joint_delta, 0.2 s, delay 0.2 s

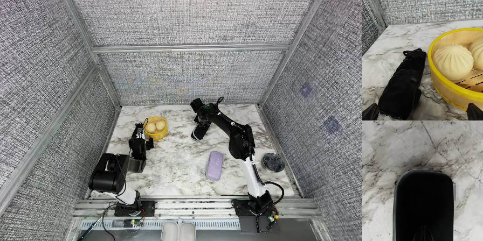R joints 29 135 124 -60 17 58, 486 -83 90, 40 -12 -91, -50 -86 -11, 0. L joints -5 90 20 49 -17 2, 380 317 83, 91 20 -35, 16 -98 -14, 92. Camera -144 50 885, 64 2 -77, 0 -100 -2

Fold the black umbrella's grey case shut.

R514556551477500518500
